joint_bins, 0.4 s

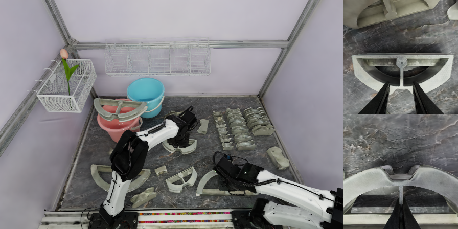R joints 50 61 32 -51 13 49, 142 -191 46, 27 0 -96, -2 -100 0, 5. L joints -43 120 95 -53 -9 -30, 348 18 57, 24 -4 -97, -20 -98 -1, 44. Camera -122 62 864, 64 -1 -77, -1 -100 0

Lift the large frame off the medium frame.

129 129 121 136 128 129 0 128 132 124 135 128 128 119
